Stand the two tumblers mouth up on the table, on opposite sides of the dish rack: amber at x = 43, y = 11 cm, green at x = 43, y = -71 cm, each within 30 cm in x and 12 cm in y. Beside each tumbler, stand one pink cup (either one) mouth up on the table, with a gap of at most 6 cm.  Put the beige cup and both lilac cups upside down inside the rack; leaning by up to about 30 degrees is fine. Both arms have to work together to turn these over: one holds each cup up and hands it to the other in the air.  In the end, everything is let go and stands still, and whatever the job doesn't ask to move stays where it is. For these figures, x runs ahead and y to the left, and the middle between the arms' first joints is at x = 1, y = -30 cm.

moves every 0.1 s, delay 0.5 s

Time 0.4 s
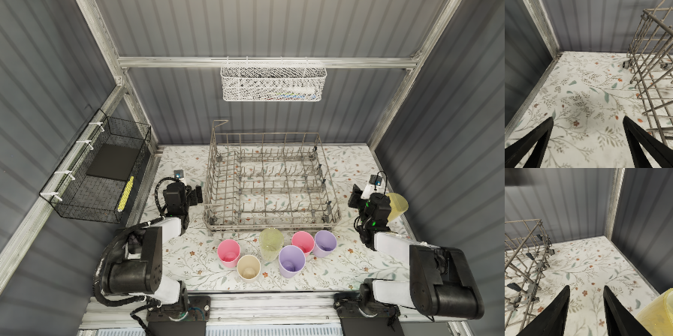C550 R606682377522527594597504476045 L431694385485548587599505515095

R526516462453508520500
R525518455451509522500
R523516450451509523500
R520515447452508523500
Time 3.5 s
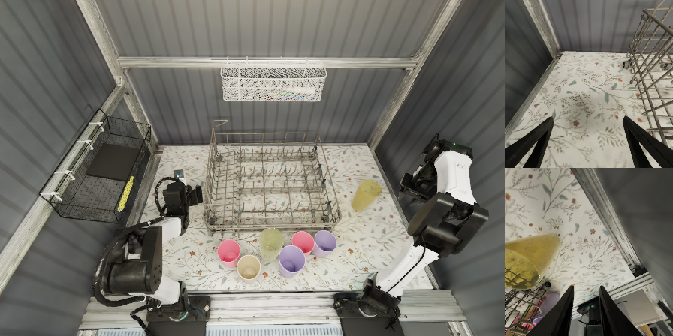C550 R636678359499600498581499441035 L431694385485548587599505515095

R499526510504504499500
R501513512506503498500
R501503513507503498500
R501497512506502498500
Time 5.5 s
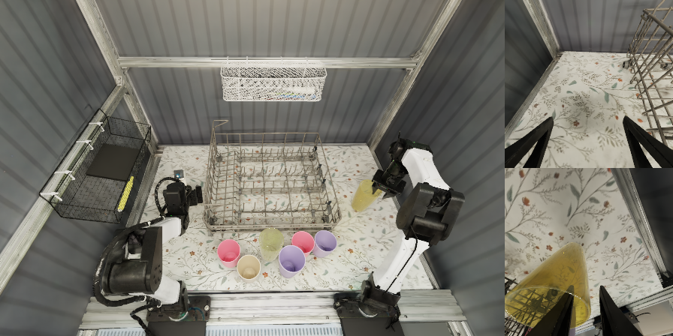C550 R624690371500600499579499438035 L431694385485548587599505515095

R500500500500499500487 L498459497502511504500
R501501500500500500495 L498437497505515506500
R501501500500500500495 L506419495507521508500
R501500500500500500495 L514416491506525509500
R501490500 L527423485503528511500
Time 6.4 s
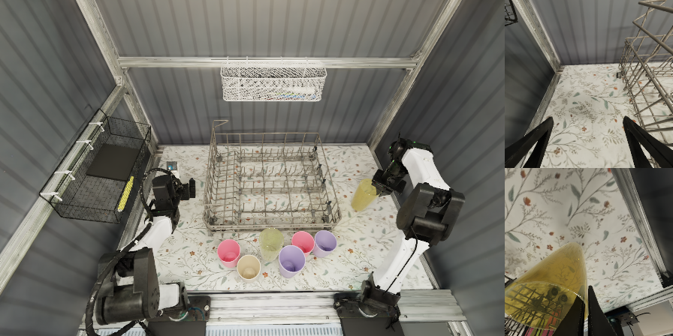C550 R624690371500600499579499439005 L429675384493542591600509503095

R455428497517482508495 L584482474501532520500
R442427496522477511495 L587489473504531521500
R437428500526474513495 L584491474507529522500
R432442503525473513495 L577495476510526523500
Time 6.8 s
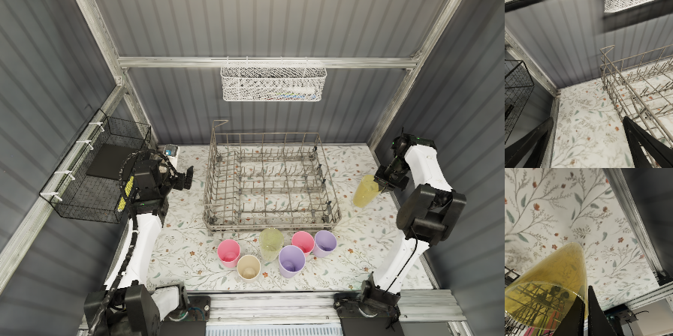C550 R625682372501600502579501439005 L438650380512536593595522479095

R428455506523472513495 L574497480512525523500
R419473510520469513495 L563501485512521520500
R414486514518468512495 L555505491512518518500
R410496515517467511495 L538501496511513514500
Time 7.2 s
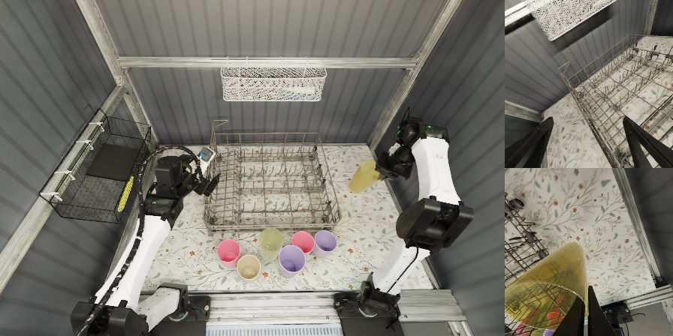C550 R613661372496598520588513454005 L467647373539540583576537447095

R410498517518468511495 L528495499512510509500
R410497517520468512495 L515488503510505505500
R411494517522469513495 L507483504509502501500
R411493517523469513495 L503484505507500500500
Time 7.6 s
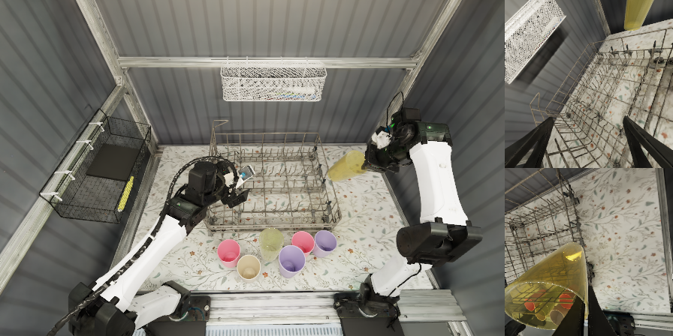C550 R591648372479591535595528485005 L493650364555544571546555430095

R411492516523470514495 L502484505506500499500
R419491515522473514495 L503485504505500498500
R427495515519476513495 L503485504505500498500
R443498516515481511495 L503487503504500498500
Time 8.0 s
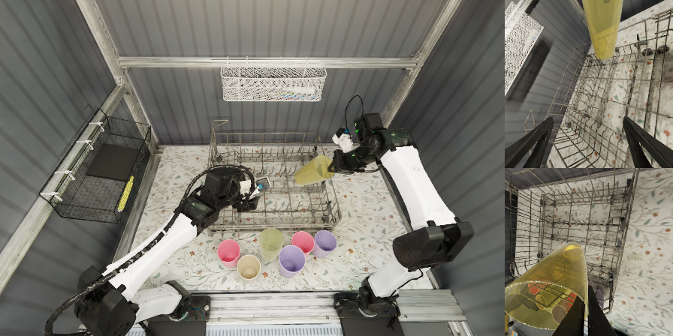C550 R563652373461586533592535519005 L501654362558547567532563429095

R455500515512485509495 L502491502
R471498513509490507495 L501496501
R481496510506493506495
R486496509505495506495
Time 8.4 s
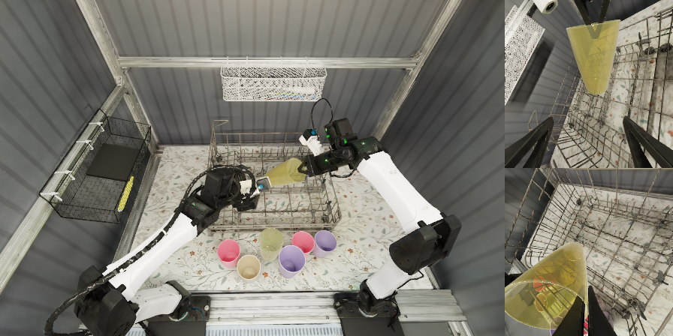C550 R539652373444576533579536550005 L501652362557545568531565431095

R488497508503496506495
R488497508503496506495
R488498507502496505495
R490499506502497504495
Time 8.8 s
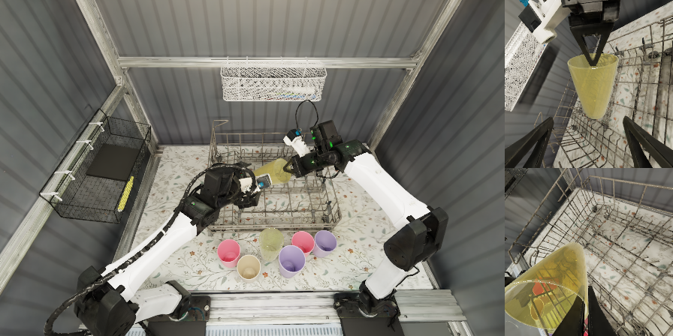C550 R529653376437571532571534562005 L502649363558542570532567433095

R494499504502498503495
R496497502502499502495
R498497500
hold
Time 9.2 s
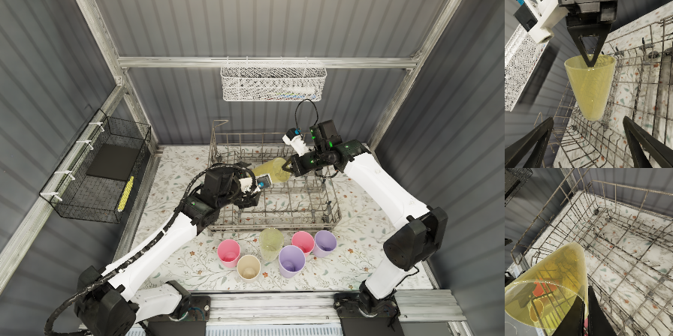C550 R527652376436569533569534564005 L502649363558542570532567433095

hold
hold
hold
hold
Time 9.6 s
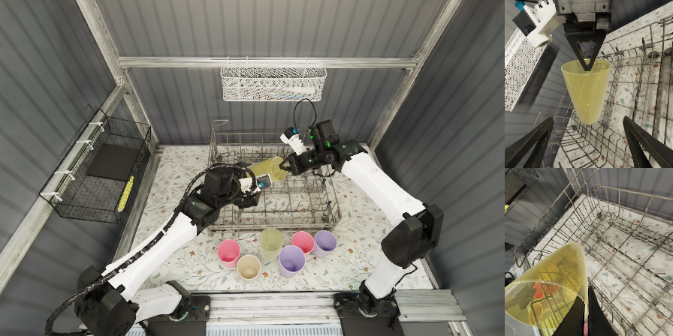C550 R525653378433567532567535566005 L502649363558542570532567433095

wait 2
L503503505499500499500
L507505511499500498500
L514508520499501497500
L518507526500501495500
L522505528501501494500
L524503527502501494500
L521499523503501495500
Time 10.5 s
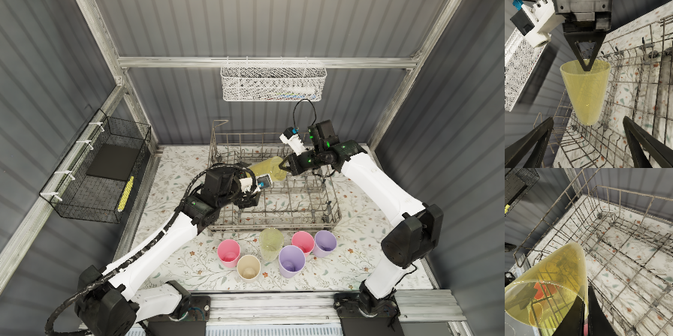C550 R525653378433566532566535566005 L502650364558543569532566432095

L518496519503501495500
L511493511503500496500
L507491506503500496500
L504492502502500496500
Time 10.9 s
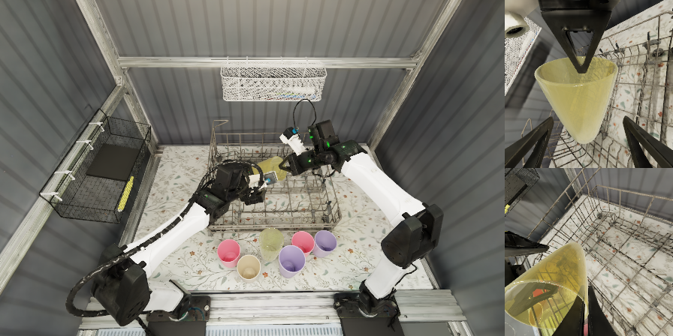C550 R525653378433566532566535566005 L508657371558545568531564430095

L502493502502500497500
L501494502
L501495502
L501496501
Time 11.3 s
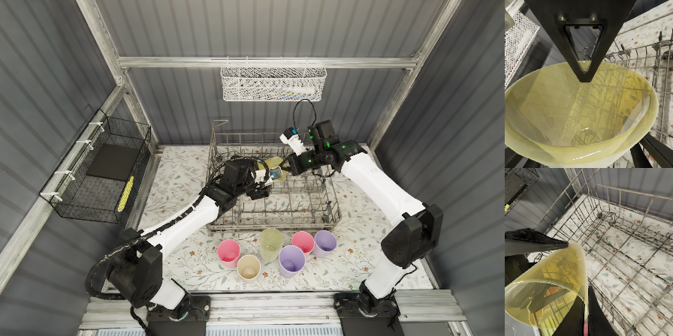C550 R525653378433567532566535566005 L512659376558544568532565431095

L501497501
hold
hold
hold
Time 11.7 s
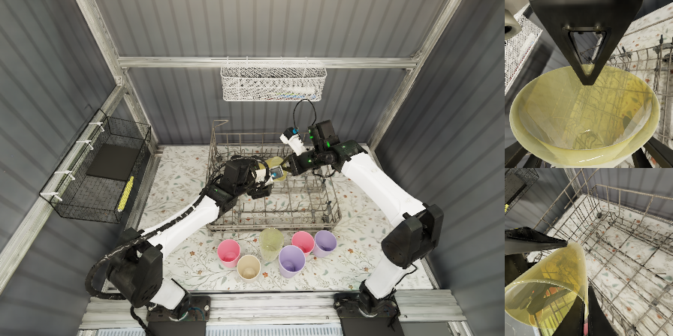C550 R525653378433567532567535566005 L513657377559542569533565432095

hold
L500500499499501500460
L500501499499501500460
L500500500500500500460
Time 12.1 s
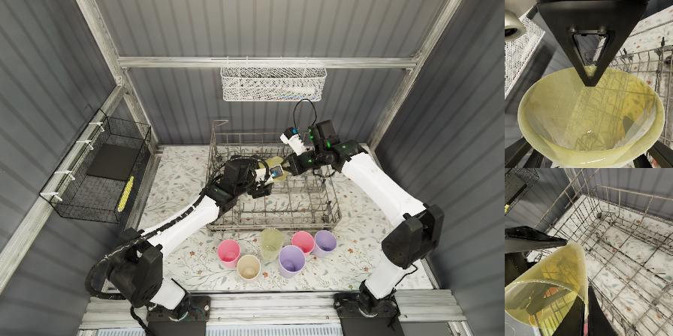C550 R525652378433567532567535566005 L513657377559541569534565432095

L501500499500500500460
L500500500500500500460
hold
hold
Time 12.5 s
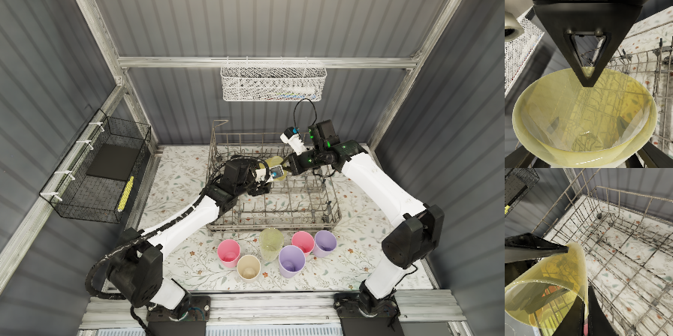C550 R525652378433566533567535566005 L513657377560541569534565432077

hold
hold
R500501500500499500529
R500501500500499500529
R500501500500499500521
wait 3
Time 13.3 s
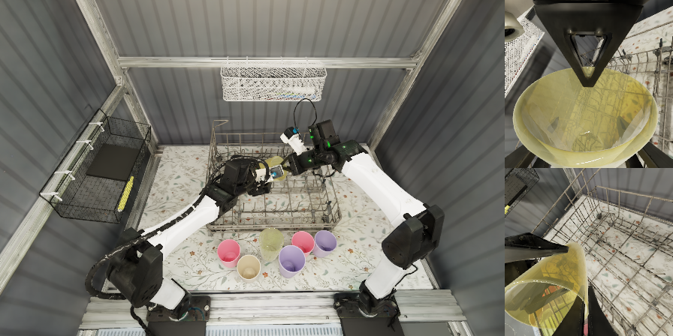C550 R525652378433566533567535566005 L513657377560541569534565432078

R507494497
R514488494
R520479487499500499500 L491494502501498498490
R525470483500499498500 L481488504502496496490
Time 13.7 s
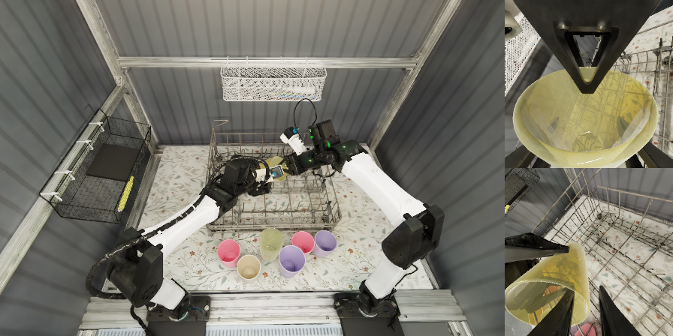C550 R525652378433566533566535566033 L513657377560541568534565431078

R518475472500497493500 L459476508503491492490
R509486461499494488500 L440463510506486489490
R496507446495490479500 L425452510508483485490
R487521435494486472500 L422448509510482484490
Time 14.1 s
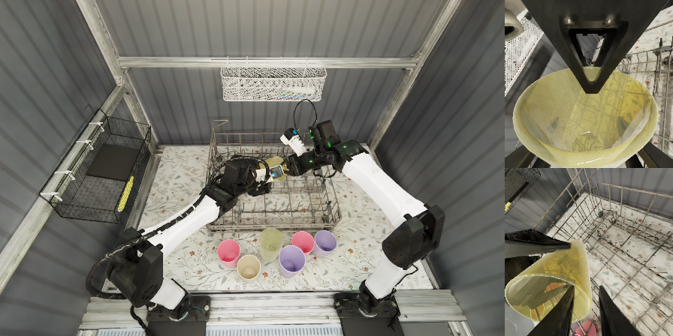C550 R526652376433567530566535567033 L513657377560541568534564431078

R483530430494485467500 L422453509510482483490
R486536431494485464500 L423458509509482483490
R489540436495486463500 L425473508508483483490
R490545440496487462500 L426484508507484482490
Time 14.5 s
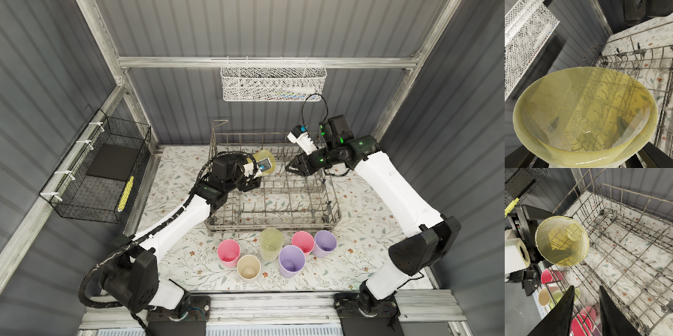C550 R531644370434569530565533569033 L503654381556539573542563435078

R492552447496489462500 L430507507505484481490
R493553452497491464500 L433523507504484480490
R496552465499494469500 L441540507504483479490
R498550474501496474500 L447550509504482479490
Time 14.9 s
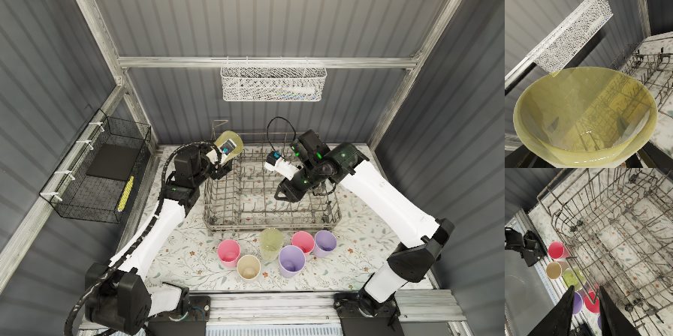C550 R520649343452587511554519582033 L473638387539523589568558455078

R502542488502500481500 L454560511505481478490
R505538496502502486500 L456563510505479478490
R506526503502503491500 L455559508507477479490
R504517506503503494500 L452553506509475480490
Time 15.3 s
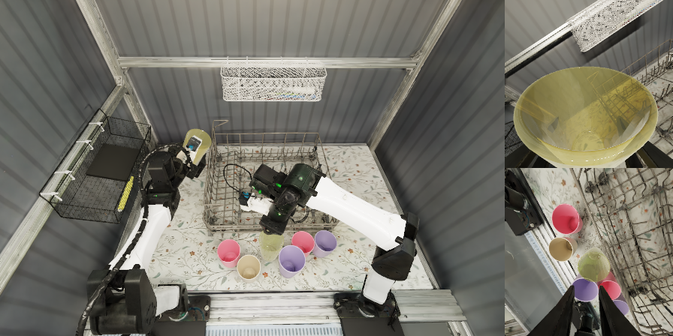C550 R512664322481598499540509591033 L447644390522517596585545473078

R502511506503503495500 L453545504511477483490
R502509505502503495500 L456540501512479485490
R503509504502503495500 L467530499512484490490
R504509504502502495500 L477522498512488494490
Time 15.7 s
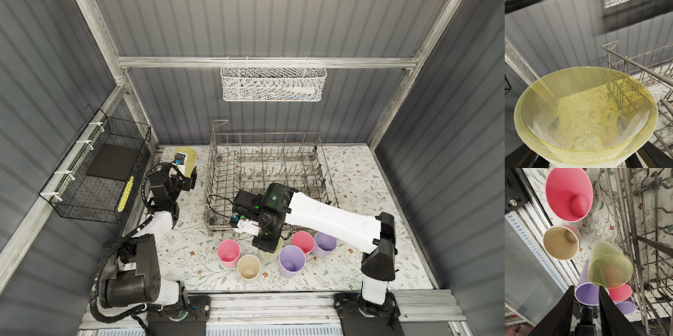C550 R511674316497600497536504593033 L434671393508521597596523487078

R503509503502502495500 L486510498511492497490
R503507502501501496500 L491504497510495500490
R502505500 L493503495506496500490
R502502500 L494502494503496501490
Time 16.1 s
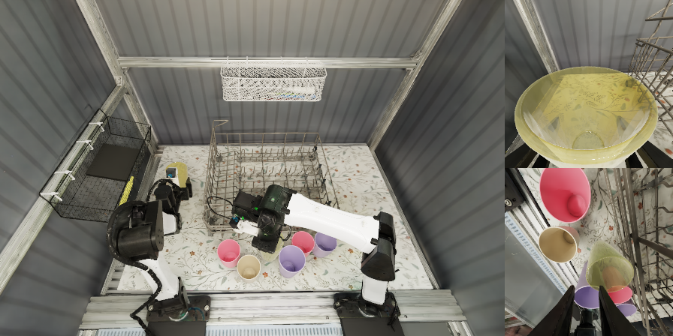C550 R511676316497600498537503593033 L422695395491524597600505508078

L494502494501497501490
L494502494500497501490
L495502494
L495502494
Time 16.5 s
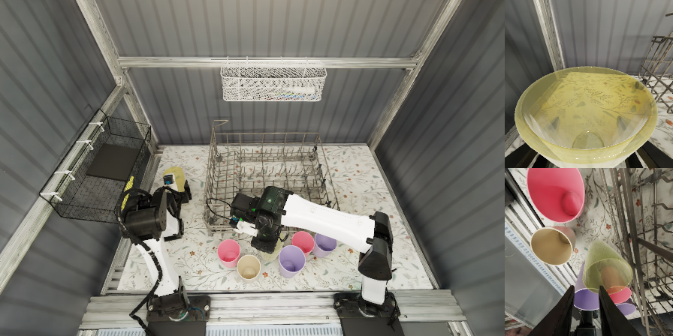C550 R511678317500600500538500592033 L419700396487517598599500514078

L496502495
L497502496
L498502498
L499502499
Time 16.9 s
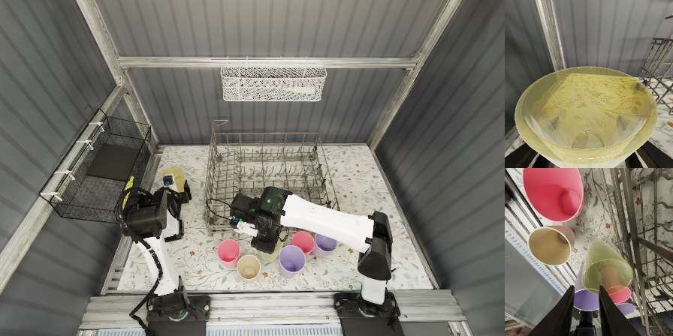C550 R511678317501600500539499592033 L418700396486515598599500514078

L500502499
L500502499
L500502500
hold
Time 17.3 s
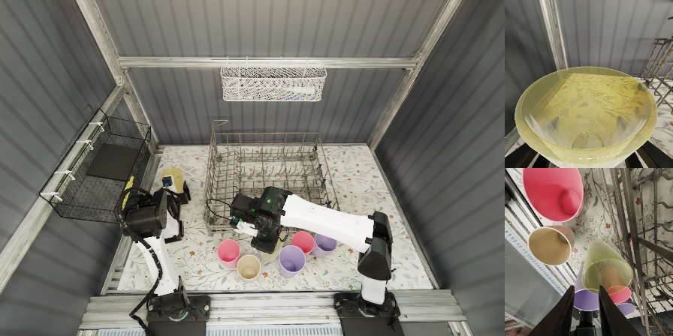C550 R511678317501600500539499592033 L417700395484514598599500516078

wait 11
R500505496 L500502500500500500518
R499512493 L500502500500500500518
R498520492 L500501500500500499516
R494522495501501504500 L501498500
R492519499502502506500 L503492493
R490513502503502507500 L504488485
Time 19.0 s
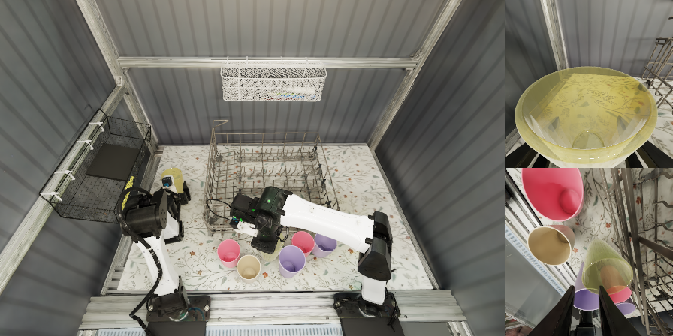C550 R512678317502600500539499592033 L417700395483514598599500517078

R488503503503502508500 L507481470
R488496504503501508500 L509470461
R490492503503501507500 L507468465503500500500
R492491502502501506500 L506475472
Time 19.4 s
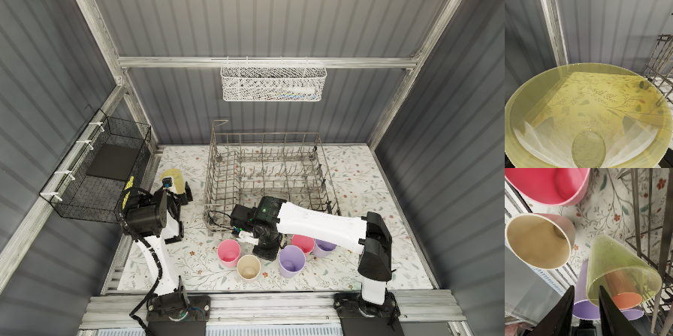C550 R514687314508600497537499593033 L417702395483515597599500517094

R494491501502501505500 L503489484
R495492501502501505500 L503499490
R495492501502501504500 L502502495
R497495501501501503500 L502500496
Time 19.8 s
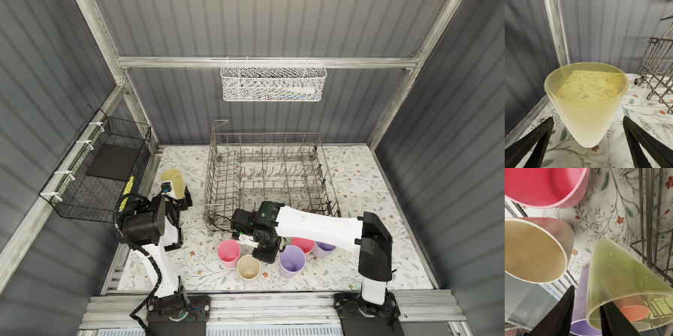C550 R513692314506600498538499593033 L419697385483515597599500517094

L502499496
L502498496
L502498497
L501498498
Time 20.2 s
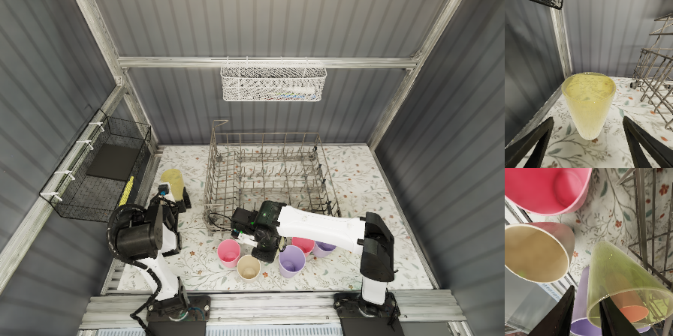C550 R512690315503600500538499593033 L419693381482513598598501518094

hold
hold
hold
hold
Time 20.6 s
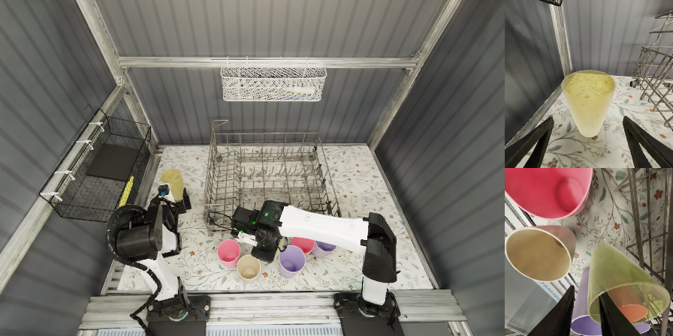C550 R511689315501600500538499592033 L419693380483514597598500518094

hold
R500501500500500500466 L504496497498503502460
R500501500500500500466 L507493494495505504460
R500501500500500500487 L513489488491508507460
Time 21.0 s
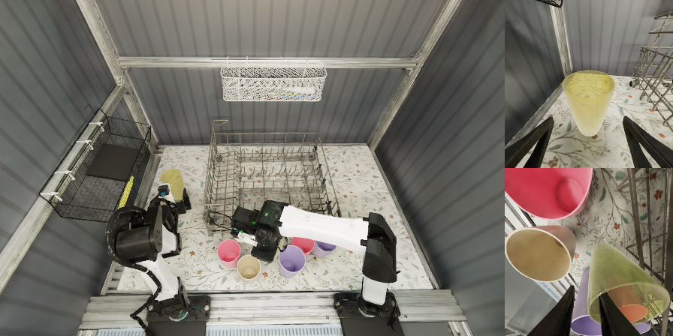C550 R511689315501600500538499592033 L419693380483514597598500518094

R501501499499500499495 L517491485487511510480
R501501500500500499495 L520499481483513511489
R501501500500500499495 L521508479479514511500
R497490500 L521514478477514511500
R493479500 L521513477477514512500
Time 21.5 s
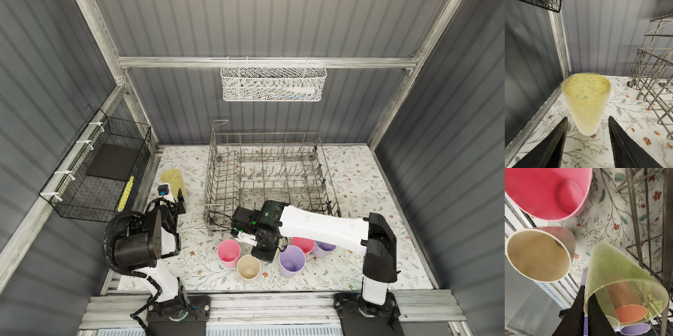C550 R511689315500600501539499592006 L420690379485514598599502515050

R489459497501501502495 L521508477478515512500
R488448493502502505495 L522503476479515512500
R501438489504505508495 L523501473478516512500
R513432488506508511495 L524501470478517512500
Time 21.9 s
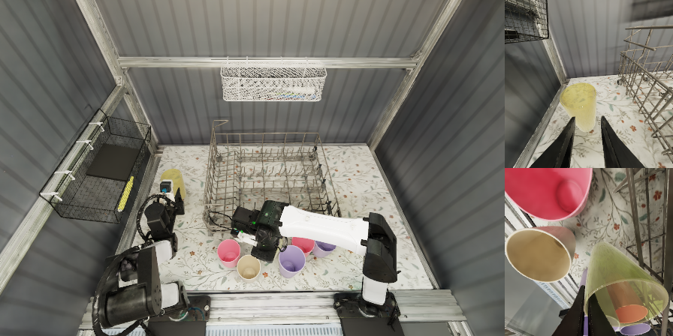C550 R511689315501600501539499592006 L426681373494520598599513503035

R533431490506513513495 L526500465477518513500
R547427494507516515495 L529500462476520514500
R565440501506520513495 L532501457475522515500
R578457505504523509495 L533502453474523516500
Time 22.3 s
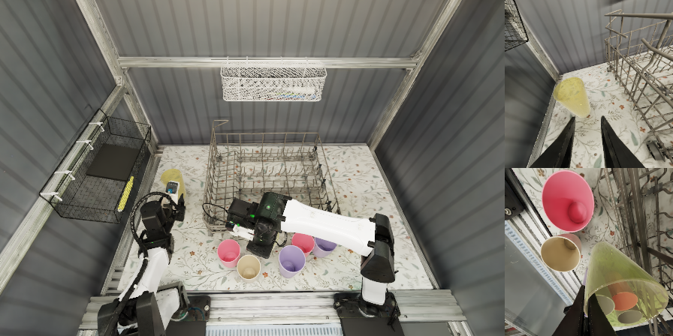C550 R506676314494600502539500592006 L431678366503534594596524489035

R581476519505525505495 L535507450473524517500
R576484529507525503495 L534511449472525518500
R568488545509524501495 L531515450472524519500
R563489557511523499495 L528516452473524520500
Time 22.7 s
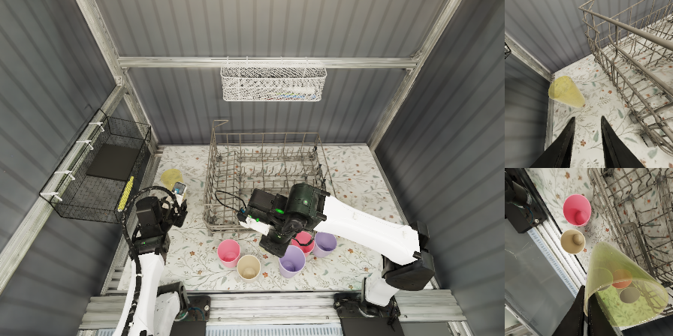C550 R513658310482598507547502588006 L436673358510547588590532472035

R561492566510521495495 L525516454474524521500
R560494568508519492495 L522517456475523521500
R559499569505516490495 L520515458476523521500
R556502570502514490495 L519513459477522521500
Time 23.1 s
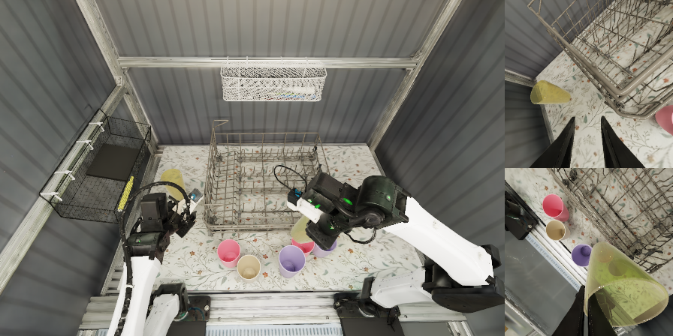C550 R542645314475595518570505572006 L450670345523567570572537441035

R553514568497513492495 L519512461478522521500
R550523568493512494495 L519511462479522521500
R547534567490512496495 L517512462480521521500
R544541568489511498495 L517512463481521520500
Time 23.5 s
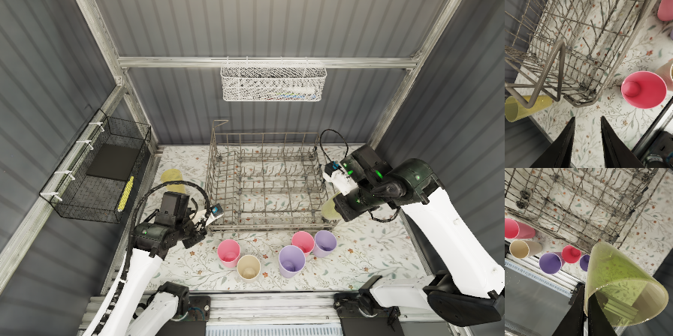C550 R564644333486595529589499546006 L461673332526585546545531416035

R543547565490512500495 L514516467483517518500
R542550563491512501495 L511519472486514517500
R539552557492512502495 L505520482490509513500
R536554553494511502495 L500521488493505510500
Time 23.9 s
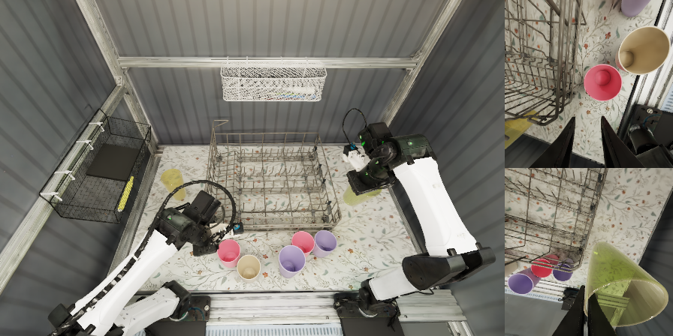C550 R581648350498597523596495528006 L470677321520595522517519403035

R526551539496508501495 L496516493496502507500
R518546527498505501495 L496511495497501505500
R509533516 L497505498498501504500
R504527510 L497504498498501504500
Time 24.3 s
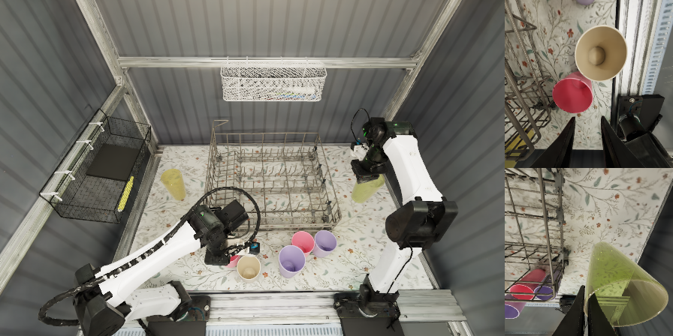C550 R598667371502600504599498510006 L478683311506600502491502400035

R503519508 L496504497498501504500
R503511507 L496504497498501505500
R503504507 L496504497498501504500
R503504505 L496503497498500504500
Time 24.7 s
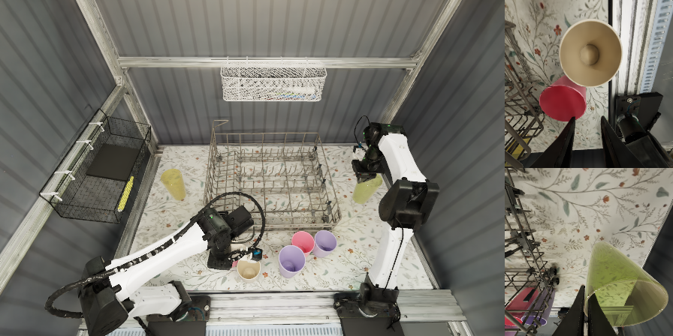C550 R606683382501600497600499501006 L478686309502600499488499401035

R503504503 L496501498
R503504502 L497500498
R502504502 L498500499
R502504501
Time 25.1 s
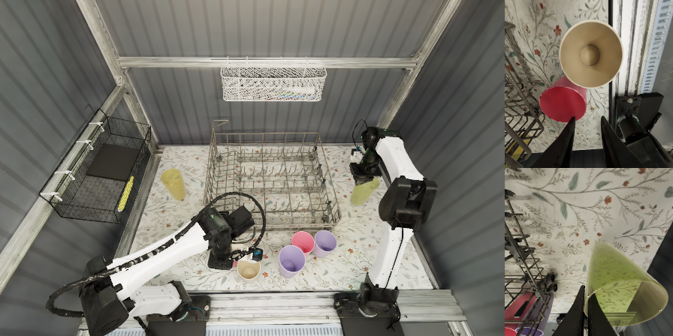C550 R606688383500600498600500501006 L478687309501600498488499401035

R501504501
R500503500
R500502500
hold
